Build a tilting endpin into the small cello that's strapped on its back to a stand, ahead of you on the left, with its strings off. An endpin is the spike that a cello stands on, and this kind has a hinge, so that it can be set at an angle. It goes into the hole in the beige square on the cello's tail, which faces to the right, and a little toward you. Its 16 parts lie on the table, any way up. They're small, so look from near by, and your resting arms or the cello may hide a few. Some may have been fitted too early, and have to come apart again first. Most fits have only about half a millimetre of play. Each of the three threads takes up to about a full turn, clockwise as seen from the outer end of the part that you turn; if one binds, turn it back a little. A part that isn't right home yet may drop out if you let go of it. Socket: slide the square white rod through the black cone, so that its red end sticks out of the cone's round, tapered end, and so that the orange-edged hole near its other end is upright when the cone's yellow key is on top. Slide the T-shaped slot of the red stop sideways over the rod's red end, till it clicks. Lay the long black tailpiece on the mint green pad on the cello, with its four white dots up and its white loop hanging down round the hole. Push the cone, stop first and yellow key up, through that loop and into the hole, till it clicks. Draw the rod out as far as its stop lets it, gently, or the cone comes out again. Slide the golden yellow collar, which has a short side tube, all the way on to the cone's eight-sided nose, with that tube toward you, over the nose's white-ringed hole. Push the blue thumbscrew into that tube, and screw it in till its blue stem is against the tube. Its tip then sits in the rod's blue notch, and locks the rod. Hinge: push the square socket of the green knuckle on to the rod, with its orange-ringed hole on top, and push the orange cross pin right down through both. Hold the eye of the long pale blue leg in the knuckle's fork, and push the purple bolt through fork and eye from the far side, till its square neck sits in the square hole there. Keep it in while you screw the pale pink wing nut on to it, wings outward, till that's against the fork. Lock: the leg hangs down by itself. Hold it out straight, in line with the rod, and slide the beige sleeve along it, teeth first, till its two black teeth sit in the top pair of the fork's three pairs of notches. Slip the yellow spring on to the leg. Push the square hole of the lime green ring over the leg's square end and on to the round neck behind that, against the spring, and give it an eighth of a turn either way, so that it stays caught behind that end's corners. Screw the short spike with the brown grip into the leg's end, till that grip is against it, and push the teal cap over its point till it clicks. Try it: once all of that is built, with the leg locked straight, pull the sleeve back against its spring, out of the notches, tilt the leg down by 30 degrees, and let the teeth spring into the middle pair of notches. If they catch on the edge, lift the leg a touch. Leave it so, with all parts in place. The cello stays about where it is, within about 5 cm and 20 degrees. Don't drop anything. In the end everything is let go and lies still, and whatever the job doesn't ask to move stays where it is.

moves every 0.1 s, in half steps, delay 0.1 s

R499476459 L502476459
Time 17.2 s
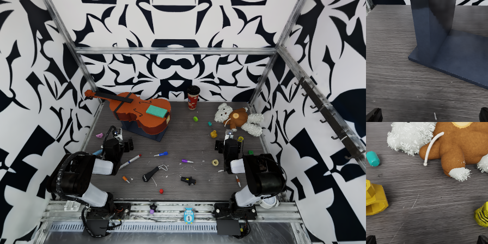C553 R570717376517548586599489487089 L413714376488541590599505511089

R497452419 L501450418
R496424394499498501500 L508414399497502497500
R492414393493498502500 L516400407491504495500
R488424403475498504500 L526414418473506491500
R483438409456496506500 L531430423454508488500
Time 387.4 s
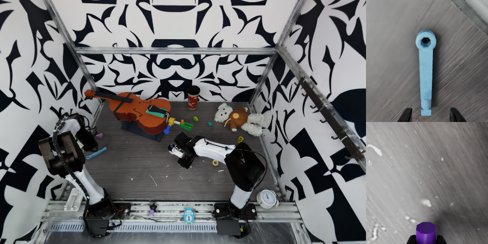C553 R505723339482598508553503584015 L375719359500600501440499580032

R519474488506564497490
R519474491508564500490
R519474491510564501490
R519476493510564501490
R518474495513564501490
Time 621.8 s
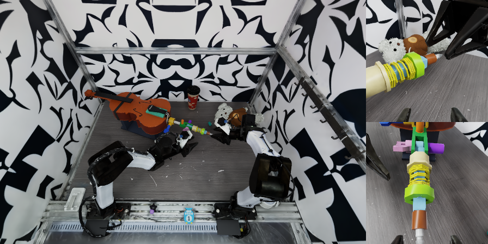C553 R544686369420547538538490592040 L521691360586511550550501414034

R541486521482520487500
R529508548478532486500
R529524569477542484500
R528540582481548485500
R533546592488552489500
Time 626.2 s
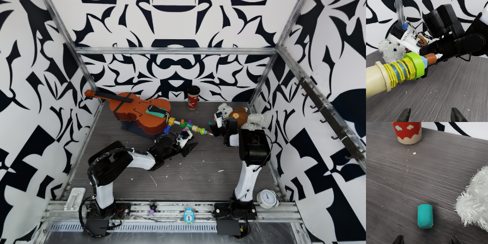C553 R553721409463549579591502541038 L521691360586511550550501414034

R490524518
R492514517
R494508519
R495508517
R498508514
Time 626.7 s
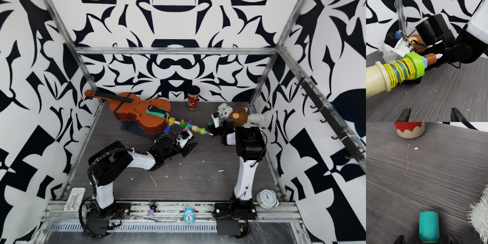C553 R550726412462550578590502543037 L521691360586511550550501414034

R498508514
R498508514
R496508513
R498506509
R500502506
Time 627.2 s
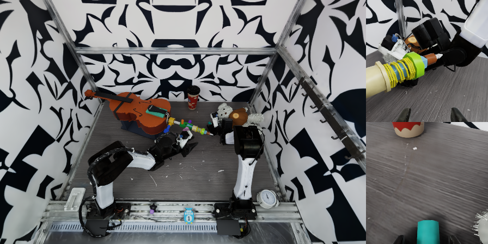C553 R549728414463550578590501543037 L521691360586511550550501414034

hold
hold
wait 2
R503502500499500499464
R501500501500500500464
R500502500500498500483
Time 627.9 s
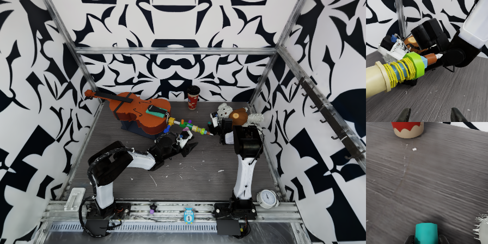C553 R549728415463550578590501543018 L521691360586511550550501414034

R501502499499498499483
R501502499499498499483
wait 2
R501502496
R498502496
hold
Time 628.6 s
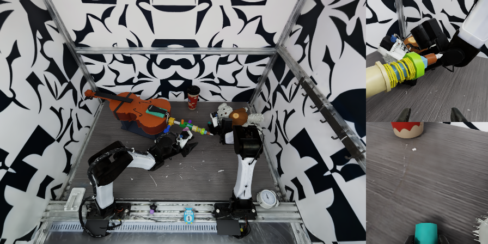C553 R549728415463550578590501543018 L521691360586511550550501414034

hold
hold
hold
hold
R501472496
R504442496
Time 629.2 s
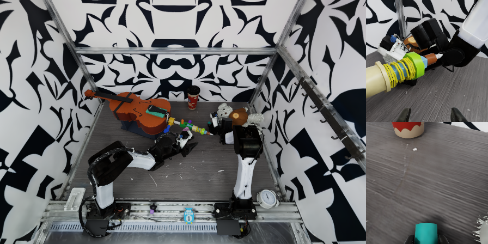C553 R549728415462550578590500543018 L521691360586511550550501414034

R516430477497488492490
R526418462496478483490
R534428447497466479490
R533450433495460476490
R523470418495452479490
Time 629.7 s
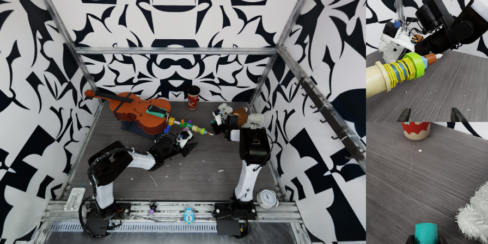C553 R554719409459556572585496552018 L521691360586511550550501414034

R515476406493448481490
R509470400499446486490
R505464396502444491490
R496470415504454496490
R491470411504456501490
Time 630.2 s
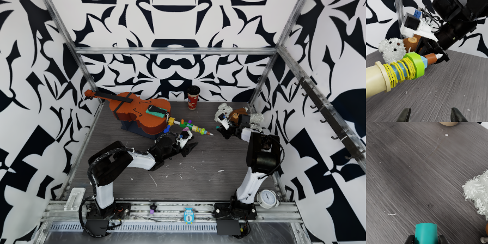C553 R560714395447562558567489573018 L521691360586511550550501414034

R490466407506458505490
R490464413507462507490
R487448404515462511490
R479438392519458515490
R467422384525458520490
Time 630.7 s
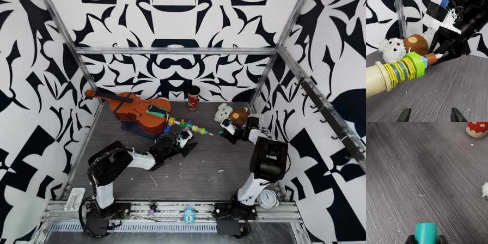C553 R561708381435559548550485586018 L521691360586511550550501414034

R459408387530460524490
R449428416522468523490
R448450445514478521490
R453474466505486515490
R458484475502492513490
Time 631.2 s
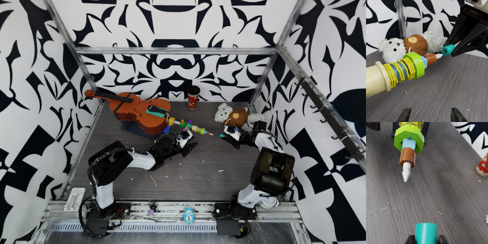C553 R557695368423546544535474590018 L521691360586511550550501414034

R462482482502494510490
R468482487502496510490
R473480491502498510490
R473484491500498508490
R477484490500498508490
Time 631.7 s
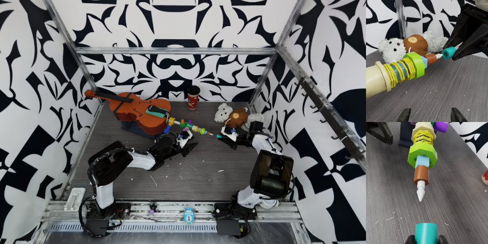C553 R552693366420544542533473591018 L521691360586511550550501414034

R482486490499498507490
R487490488499500507490
R488492489499500507490
R488492489499500507490
R488490489499498507490
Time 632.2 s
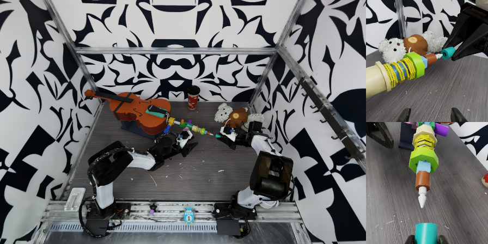C553 R551693366420543542533473590018 L521691360586511550550501414034

R490490491497498506490
R493494493
R497498494
R498502496
R498502496
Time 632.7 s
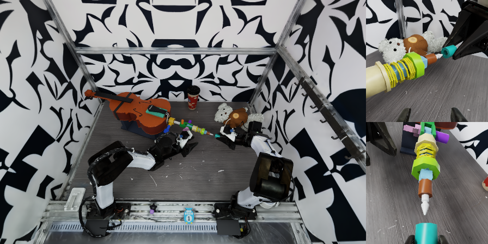C553 R549691366419541542533473591018 L521691360586511550550501414034

hold
R496502499
R492500500
R490500502
R493500502
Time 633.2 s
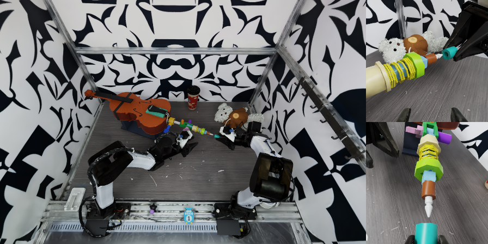C553 R548692365418541540533476591018 L521691360586511550550501414034

R497500506
R500500508
R499500510
R499500510506502497490
R500500508506502497490
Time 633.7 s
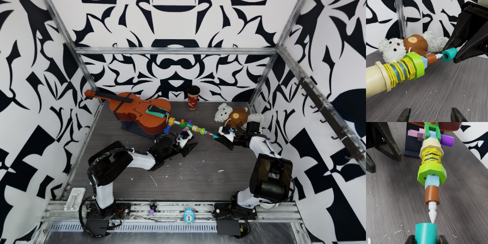C553 R547691365417540540533477592018 L521691360586511550550501414034

R502500510506502497490
R501498511506502497490
R498498511506502497490
R493498510
R491498510
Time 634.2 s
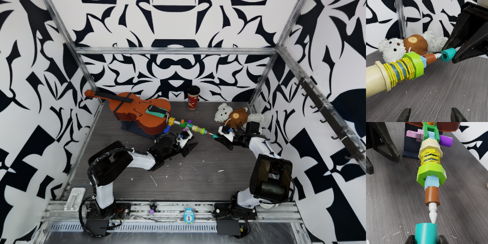C553 R546691365418540541534477591018 L521691360586511550550501414034

R486496512506500497490
R482494511506498497490
R478492510507496498490
R500500500500500500490
hold
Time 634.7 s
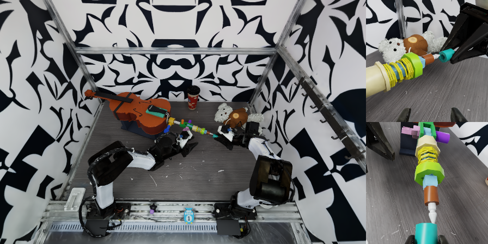C553 R547692366420542543537478590018 L521691360586511550550501414034

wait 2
R503500500500500500490
R506500500
R507500501
R508500500
R510498507504494501490
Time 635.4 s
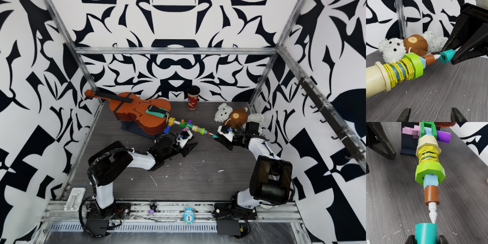C553 R546692365419542542537479591018 L521691360586511550550501414034

R511498512504488504490
R512498519504486504490
R509498517503490503490
R503498508503494500490
R502498504
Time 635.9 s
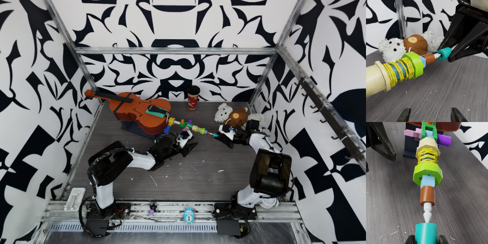C553 R547692367416539538531478592018 L521691360586511550550501414034

R502500507
R505500507
R506500508
R505500507
R505500507
R505500507
R505500507
R505500507
R505500507
R504504504
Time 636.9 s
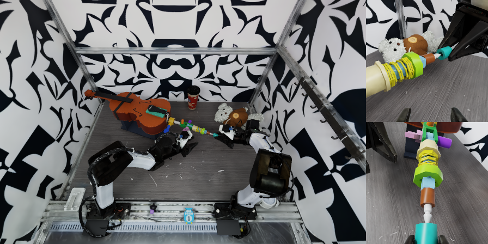C553 R547691367416539537531477592019 L521691360586511550550501414034

R501504501
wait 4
R497500500
R496500499
R496500499
R494500500
R492500500
R490500502
R490500502
